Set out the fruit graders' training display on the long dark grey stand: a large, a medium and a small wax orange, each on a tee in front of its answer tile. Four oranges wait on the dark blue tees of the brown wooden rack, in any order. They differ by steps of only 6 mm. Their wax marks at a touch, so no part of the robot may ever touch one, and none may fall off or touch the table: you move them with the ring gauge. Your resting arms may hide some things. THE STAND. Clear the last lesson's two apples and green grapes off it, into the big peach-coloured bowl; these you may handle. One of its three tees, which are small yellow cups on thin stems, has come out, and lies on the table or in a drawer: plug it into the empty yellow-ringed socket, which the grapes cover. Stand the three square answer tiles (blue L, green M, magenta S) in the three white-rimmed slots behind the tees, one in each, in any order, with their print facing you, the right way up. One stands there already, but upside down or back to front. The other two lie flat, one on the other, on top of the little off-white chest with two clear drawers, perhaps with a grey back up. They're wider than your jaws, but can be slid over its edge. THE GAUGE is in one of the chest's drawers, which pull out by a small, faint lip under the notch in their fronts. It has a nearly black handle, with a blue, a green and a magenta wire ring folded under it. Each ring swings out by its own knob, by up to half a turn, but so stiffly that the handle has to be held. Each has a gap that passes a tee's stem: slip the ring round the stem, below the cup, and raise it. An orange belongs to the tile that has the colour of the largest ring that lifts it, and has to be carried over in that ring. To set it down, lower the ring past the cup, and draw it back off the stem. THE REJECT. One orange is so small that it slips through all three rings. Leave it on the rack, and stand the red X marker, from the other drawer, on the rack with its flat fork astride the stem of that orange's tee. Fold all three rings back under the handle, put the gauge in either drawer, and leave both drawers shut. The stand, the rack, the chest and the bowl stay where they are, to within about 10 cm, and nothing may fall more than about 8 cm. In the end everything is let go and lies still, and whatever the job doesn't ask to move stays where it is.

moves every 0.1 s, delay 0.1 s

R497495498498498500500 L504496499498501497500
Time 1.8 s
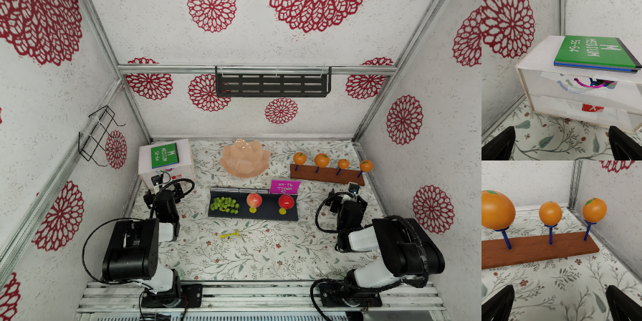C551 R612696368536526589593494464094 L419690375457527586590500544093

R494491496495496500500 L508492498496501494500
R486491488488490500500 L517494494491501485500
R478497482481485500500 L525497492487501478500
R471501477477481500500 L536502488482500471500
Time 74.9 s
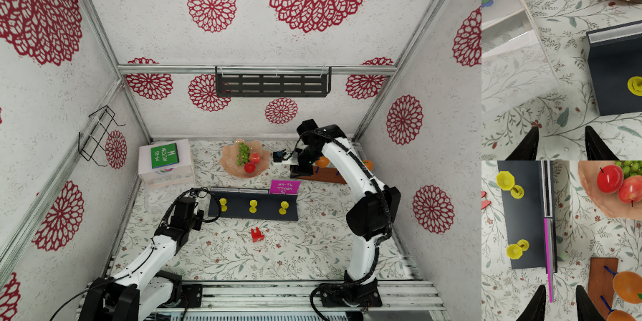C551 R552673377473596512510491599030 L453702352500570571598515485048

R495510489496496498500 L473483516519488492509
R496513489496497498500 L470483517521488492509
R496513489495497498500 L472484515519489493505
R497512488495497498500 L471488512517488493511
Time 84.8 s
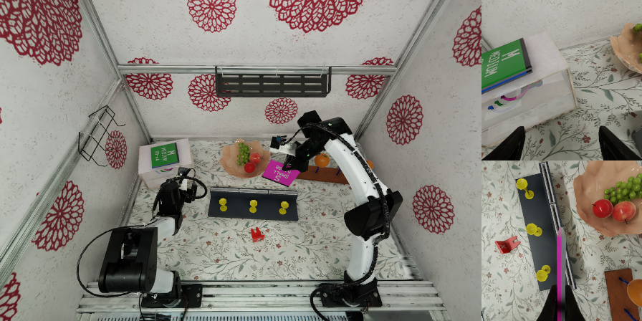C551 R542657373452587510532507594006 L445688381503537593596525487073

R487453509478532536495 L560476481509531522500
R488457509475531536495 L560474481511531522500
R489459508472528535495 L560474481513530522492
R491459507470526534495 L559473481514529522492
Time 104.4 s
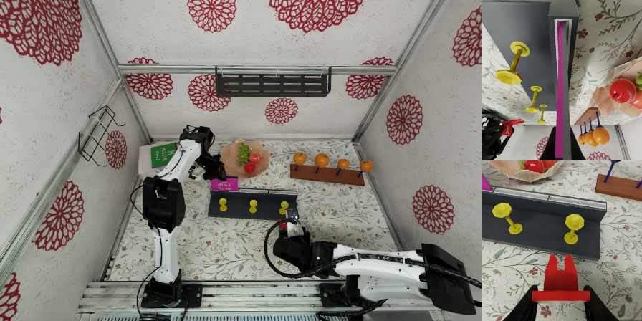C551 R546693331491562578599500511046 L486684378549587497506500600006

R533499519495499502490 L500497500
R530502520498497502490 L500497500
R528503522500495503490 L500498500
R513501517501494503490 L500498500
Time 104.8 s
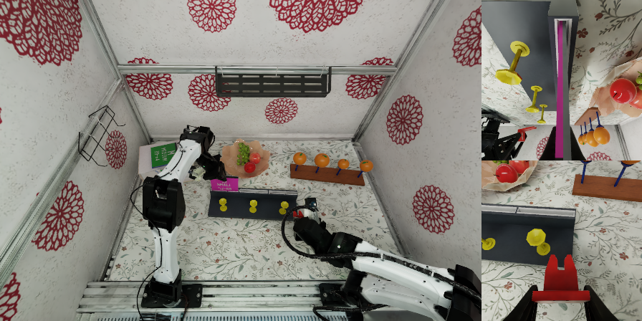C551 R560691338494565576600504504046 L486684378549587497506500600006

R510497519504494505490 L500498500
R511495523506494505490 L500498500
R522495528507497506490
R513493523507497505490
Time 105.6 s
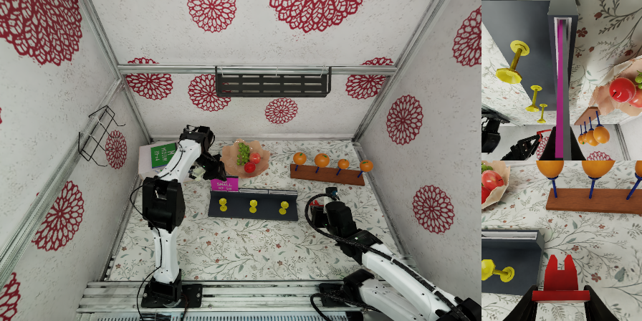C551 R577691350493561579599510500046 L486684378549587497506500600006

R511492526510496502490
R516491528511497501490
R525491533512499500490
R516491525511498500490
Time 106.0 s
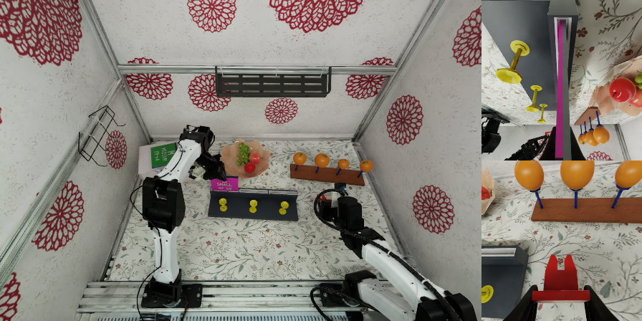C551 R588692357497558582599511496046 L486684378549587497506500600006

R514491526511497498490
R517491529511498497490
R524494532511499496490
R528493535511501496490
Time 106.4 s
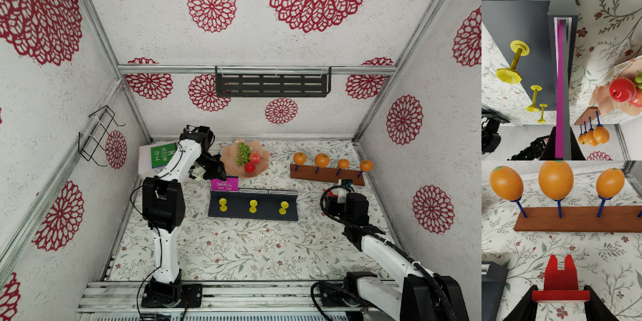C551 R595693362500555583599509494046 L486684378549587497506500600006

R526488539513500495490
R522484540514499495490
R523484542514499494490
R525486542513499494490
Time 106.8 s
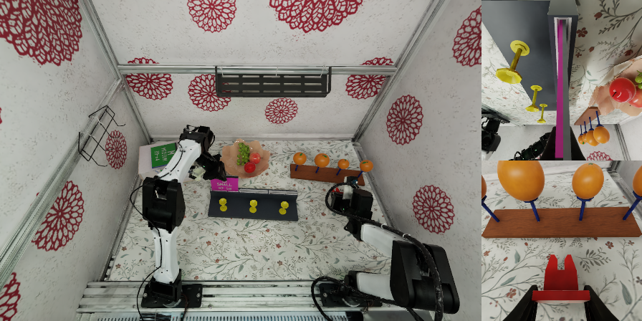C551 R606699370507555583599505488046 L486684378549587497506500600006

R520487537512499495490
R519491535511499495490
R516494534510499496490
R513493529509499496490
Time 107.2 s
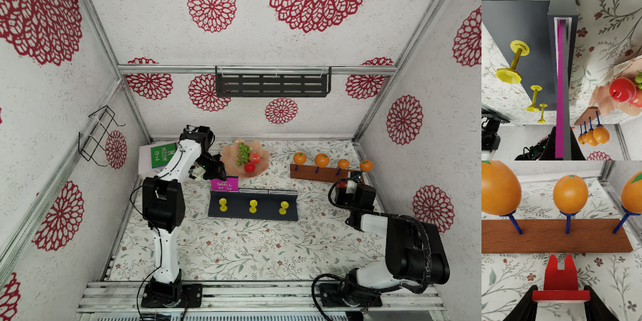C551 R614701378511552584599502486046 L486684378549587497506500600006

R510496526508499497490
R506496523508498498490
R505497522507498498490
R504498519507499499490
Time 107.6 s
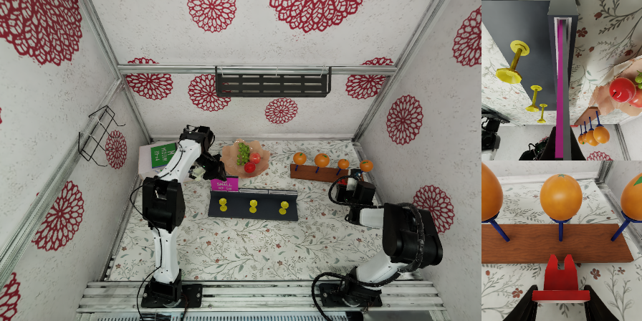C551 R617704383513552585599500485046 L486684378549587497506500600006

R503496518507499499490
R503496518507499499490
R502494516507499499490
R502494515506499499490
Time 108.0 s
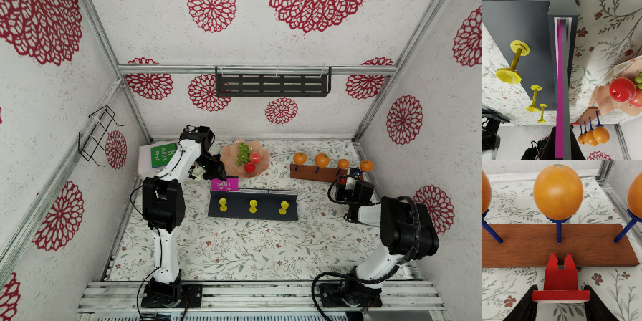C551 R618707386513552585599500485046 L486684378549587497506500600006

R502495514506499499490
R502496514506499499490
R501498514506499499490
R501498513505499499490
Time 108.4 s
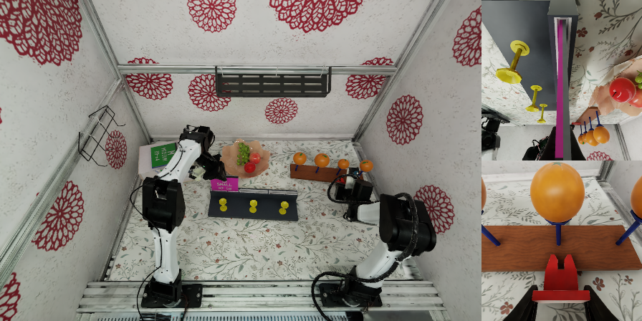C551 R618708387513552585599500485046 L486684378549587497506500600006

R501495512506499499490
R501493511506499499490
R500492510506499499490
R500493510506499499490
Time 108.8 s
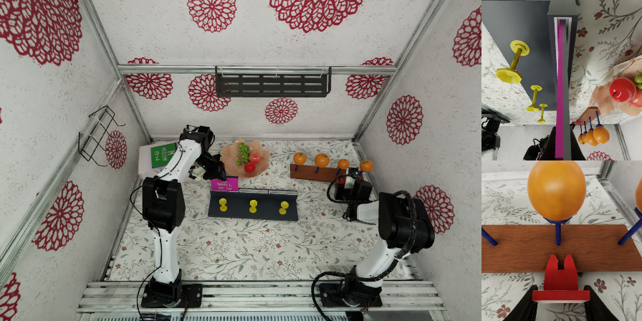C551 R618709388513552585599500485046 L486684378549587497506500600006

R500493510506499499490
R500493510505499499490
R500493508505499499490
R500493506504499499490
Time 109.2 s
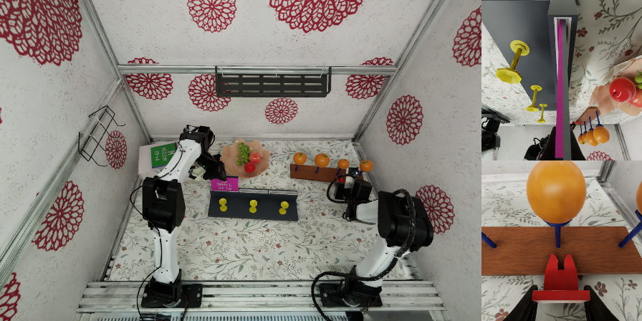C551 R619709389513550586599500485046 L486684378549587497506500600006

R499495504503499500490
R498498502
R499500500
hold
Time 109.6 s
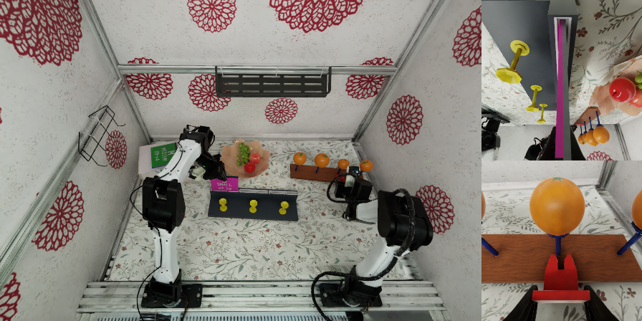C551 R619707391513547587599500486046 L486684378549587497506500600006

R499502499
R500502499
R500502499
R500502499
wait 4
L500501500
R500502500 L500503500
R499504501 L498505501
R498506502498500500490 L497508502
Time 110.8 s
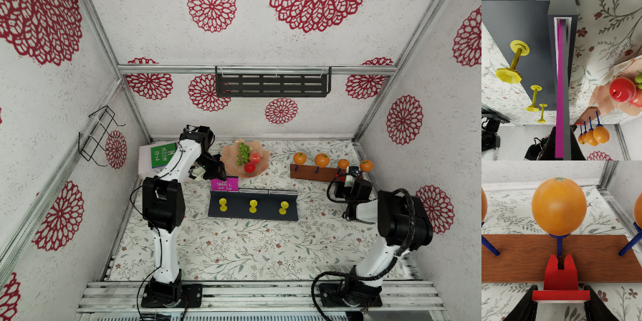C551 R619707391512547587599500486046 L486684378549587497506500600006

R498507504 L497509501
R499505506 L498511501
R501504507 L498510500
R501501509 L499509501
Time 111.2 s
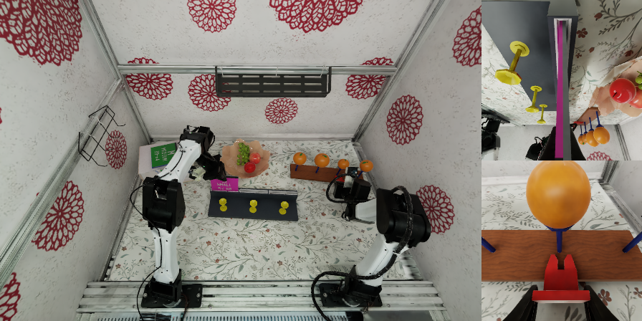C551 R619710391512549586599500486046 L486684378549587497506500600006

R501499512 L499507501500500499521
R501499514 L498507500500500499521
R501499513 L498507500500500500516
R500500511 L498507499
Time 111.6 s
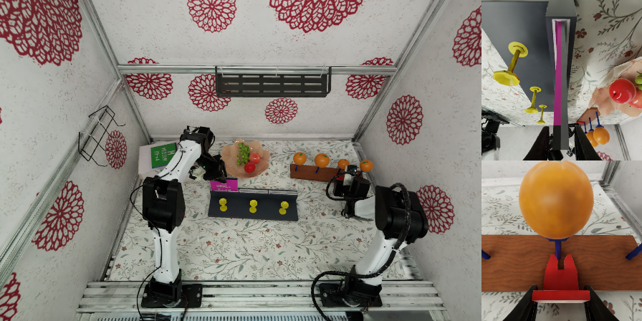C551 R619711394512548587599500486046 L486685378549587497506499600025

R500500508 L499504500
R500501505 L499502501
R500502502 L497498500
R500502501 L495496499
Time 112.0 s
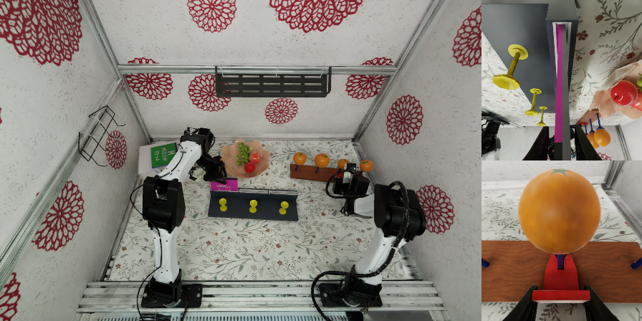C551 R619710397511548587599500487046 L486686378549587497507500600025

R500503501 L491489498498500500500
R500503501 L487481496
R500503501 L479472498503504502500
R500502501 L473469499508509504500
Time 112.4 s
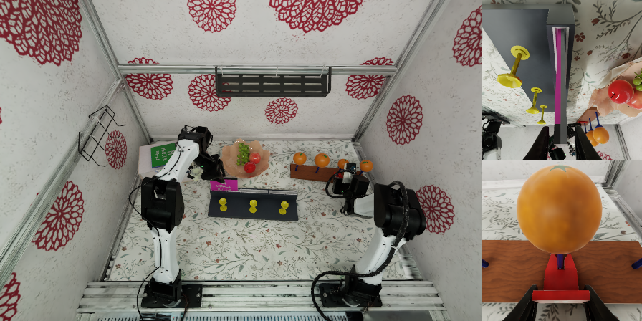C551 R619711397511548587599501487046 L484684378549587497507499600025

R500502501 L469472499512513507500
L468475501516515509500
L467479502518516511500
L467481505520516513500
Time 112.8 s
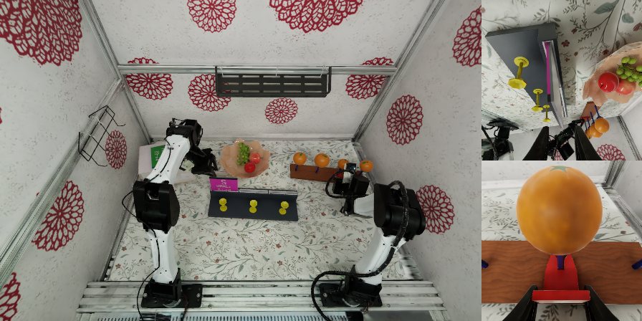C551 R619711397511548587599500487046 L475675380546588504517486597025

L466484507520516514500
L465487508521516515500
L465490510521516516500
L464492512520516517500
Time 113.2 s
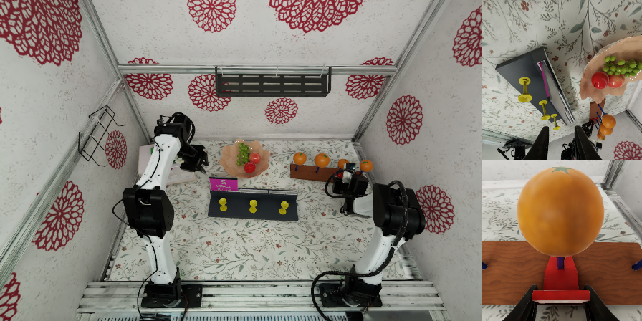C551 R619711398512548587599500487046 L468670381540591514532472591025

L464492517520516518500
L463493519520516519500
L463494520520515520500
L462494521520515521500
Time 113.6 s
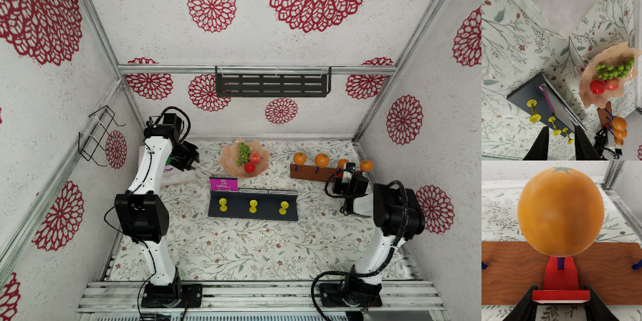C551 R619711398512548587599500487046 L457667384530592527551461577025

L462493524519515522500
L461492527519514523500
L460494528519514524505
L460495528518513525505
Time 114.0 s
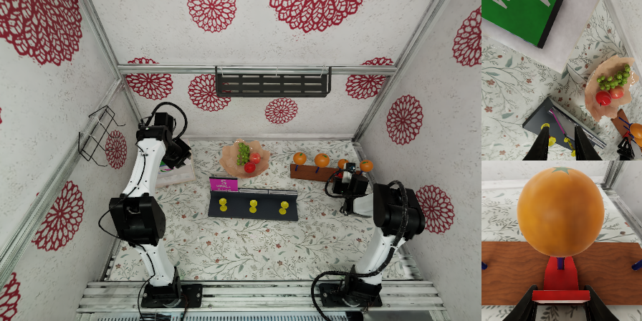C551 R619711398512548587599500487046 L448666388521591537566459563025

L459494530517513526507
L458493534517512527505
L457495536516512528508
L456500536515511529505
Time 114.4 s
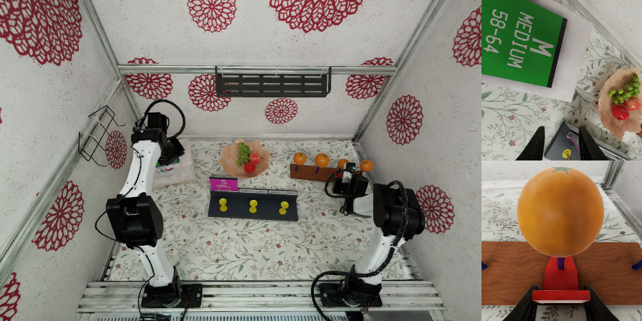C551 R619711398512548587599500487046 L437666395507587549583468546035

L455505538513510529509
L455510540511509529506
L464509534508506523500
L469515534505504519505
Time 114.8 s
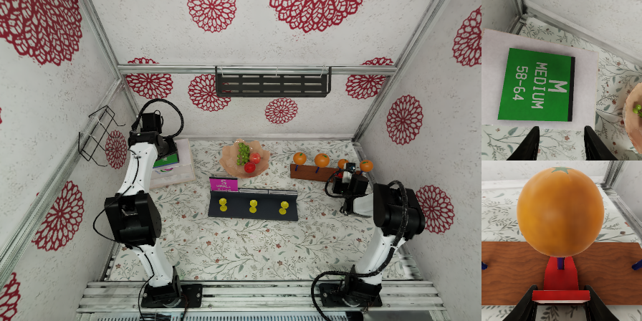C551 R619711398512548587599500487046 L426666402493581558593484534044

L474517532503503515505
L475517531502502513500
L478512527502501510500
L481504527504499508500
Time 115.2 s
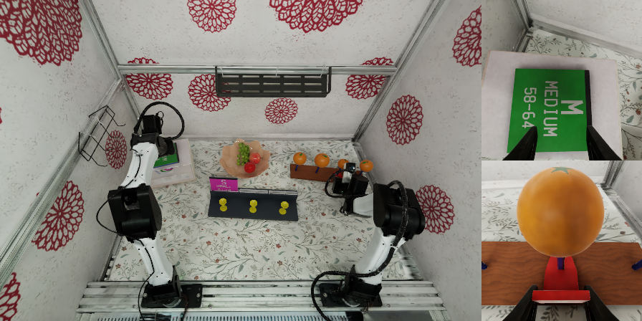C551 R619711398512548587599500487046 L421672408487580559596494529049

L484499526505499506500
L486499525505498505500
L487502523504498504500
L487504520503498504500
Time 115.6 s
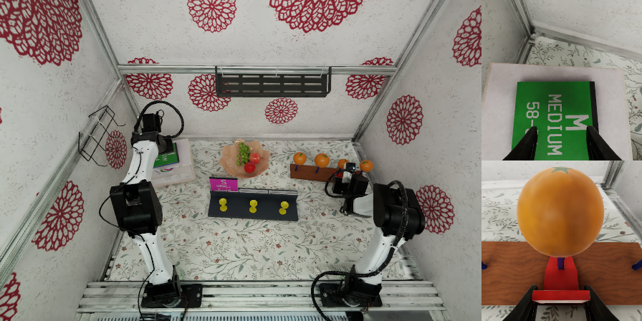C551 R619711398512548587599500487046 L419673412485579560596497527049

L487504520503498504500
L487503520503498503500
L488502520503498503500
L489502517503497503500
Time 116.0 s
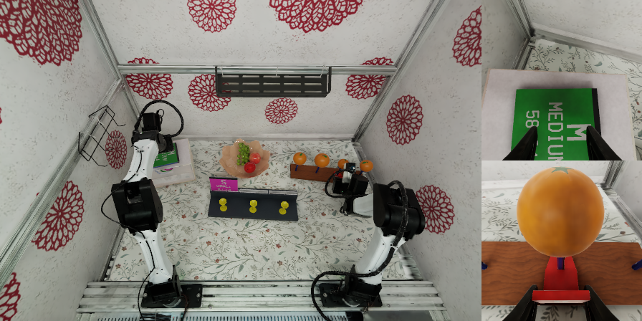C551 R619711398512548587599500487046 L418674414485579560596498527049

L491503513502498503500
L491503511502498503500
L492503511502498503500
L491503511502498503500
L491503511502498503500
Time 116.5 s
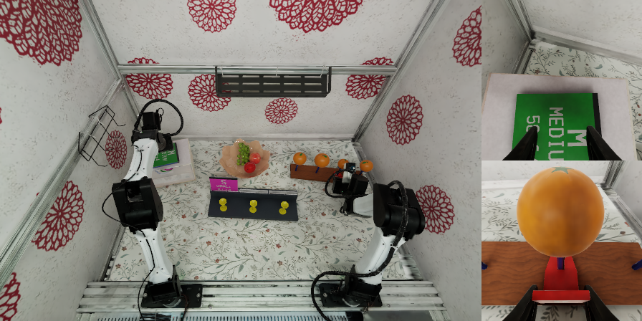C551 R619711398512548587599500487046 L417674416484578560596498527049

L492503510502498502500
L494501507
L497498504
L499496503
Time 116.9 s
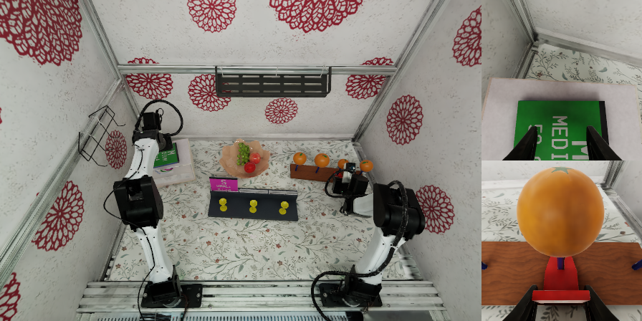C551 R619711398512548587599500487046 L415675418482577561596500529049

L500497502
hold
hold
L501502499
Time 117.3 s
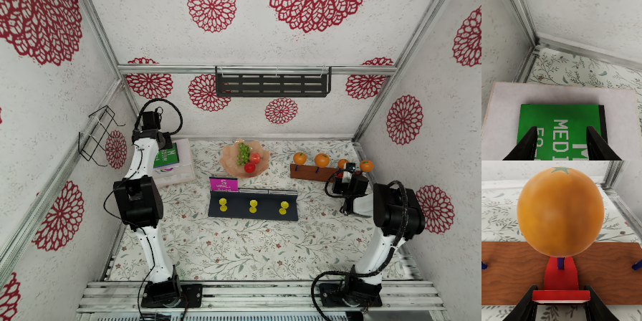C551 R619711398512548587599500487046 L415674419481576562596500529049

L501502499
L501502499
L501502499
L501502499
L501502499
L501502499
L501502499
R500500500499500501515 L500502501
R500501500499500501515 L499503503
R500499500500500500512 L498504510
R499489505504499500500 L496504516
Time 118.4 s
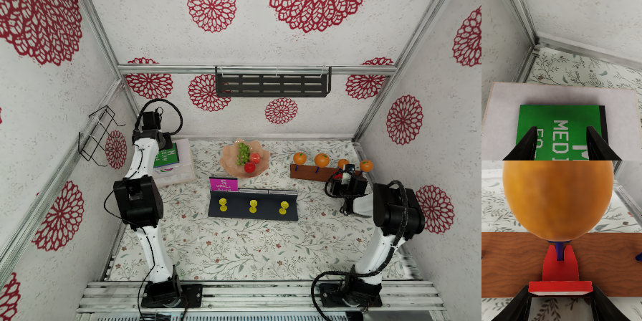C551 R619714396512552584599500486059 L415675420481576562596500529049

R499486502505499500500 L494504520
R499485499505499500500 L493506521498501500500
R498481490504499500500 L493506517
R496477481504499500500 L494507513
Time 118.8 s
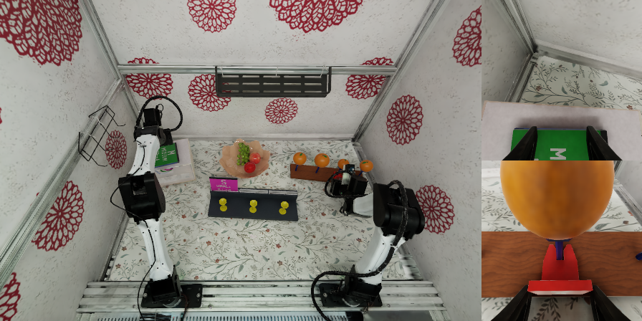C551 R619714396512553584599500486059 L413676428481575563596500529049

R495471476504499500500 L497508504497501499500
R496467477506499499500 L499507500
R498470483506499499500 L500508498
R499477487506499499500 L500509498
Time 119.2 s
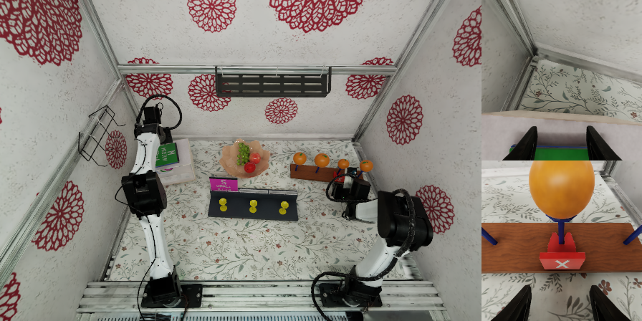C551 R618710388512553584599500486059 L411677431481576562595500530049

R499484494505499500500 L500512498
R499487497504499500500 L500514498
R499486500505499500500 L500511498
R499485501505499499500 L500505500
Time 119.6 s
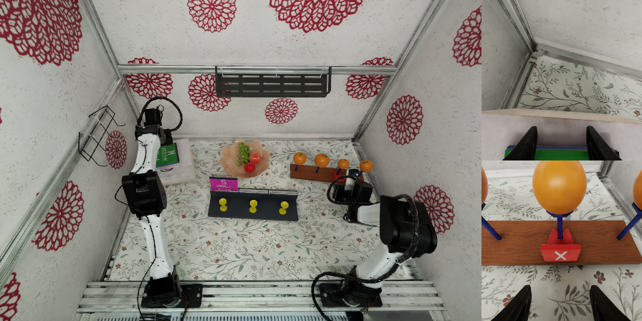C551 R617709385513553584599500485059 L411681430481577561595500530049

R499484501506499499500
R500484501506499499500 L500497500
R500485502505499499500 L500498499
R500488504505499500500 L500499498
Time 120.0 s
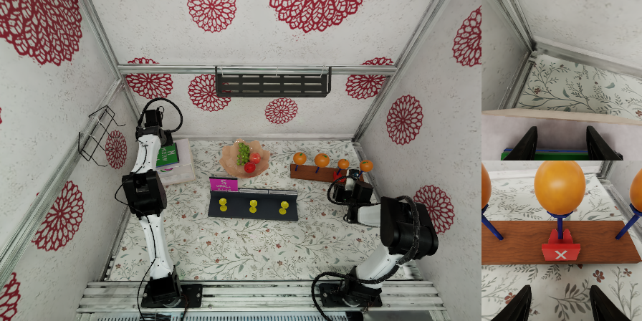C551 R617707385513552584599500485059 L411682430481577561595500530049

R500492503503499500500 L501497495
R499496502 L502493493
R499498501 L504493488
L505493484
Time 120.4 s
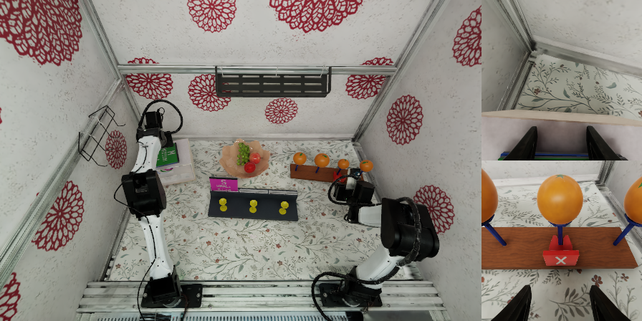C551 R617705385512550586599500486059 L411683430481577561596501529049

L508493482500502499500
L510494481
L511495480
L511495480499503500500
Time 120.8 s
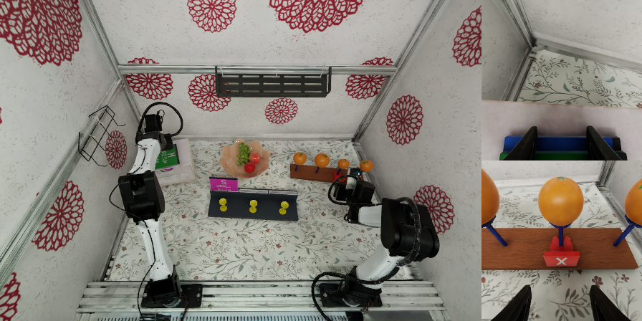C551 R617705386512549586599500486059 L412683426481576562596500529049

L511496480499503500500
L511496480499503500500
L511497479499503499500
L512498480499503499500
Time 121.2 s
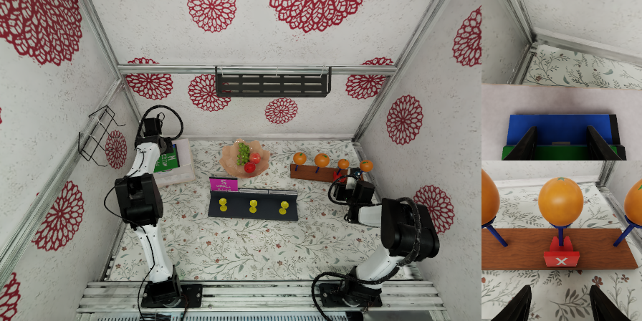C551 R617705386512549586599500486059 L414682421482576563596500527049

L510498485499503499500
L509499487498503499500
L509499488498503499500
L509497488498502499500
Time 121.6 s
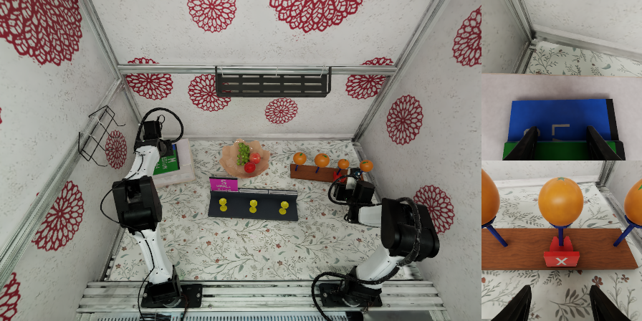C551 R617705386512549586599500486059 L415682417483575564597500526049

L509495489497502499500
L507492492497502499500
L507490493497502499500
L507489493497502499500
